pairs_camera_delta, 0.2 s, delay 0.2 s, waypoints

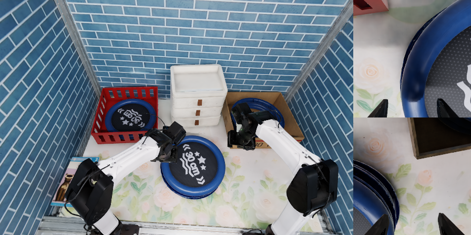R 273 129 842, 2 49 87, 99 12 -10, 57. L -52 174 826, -2 38 92, 100 7 -1, 55. Camera 885, 3 -62 -79

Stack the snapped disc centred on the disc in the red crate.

R: position x=+68 y=-49 z=+25 rotation rx=+10.2 ry=+3.4 rz=+0.7 grip=+1 | L: position x=+0 y=-15 z=-8 rotation rx=+18.0 ry=+0.7 rz=-1.7 grip=+1
